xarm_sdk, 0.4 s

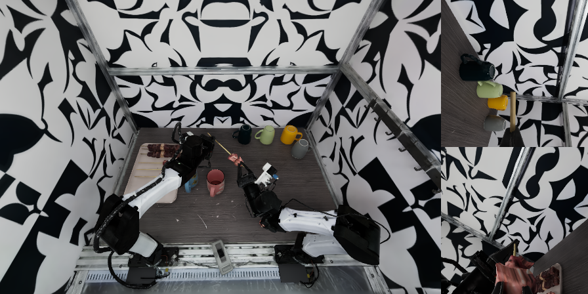R 277 -58 282, 93 30 19, 30 -39 -87, 17. L 420 57 278, 87 -43 -26, 18 -20 96, 3. Camera -128 41 909, 62 -2 -78, -2 -100 1
right.set_servo_cartesian([276.6, -57.6, 281.5, -77.9, -27.0, -77.6])
right.set_gripper_position(150)
left.set_servo_cartesian([420.3, 57.1, 278.4, 104.9, -5.5, 62.3])
left.set_gripper_position(25)

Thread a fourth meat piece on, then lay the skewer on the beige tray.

right.set_servo_cartesian([276.6, -57.5, 281.4, -77.9, -27.0, -77.6])
right.set_gripper_position(124)
left.set_servo_cartesian([411.9, 42.8, 278.4, 104.9, -5.5, 60.4])
left.set_gripper_position(0)
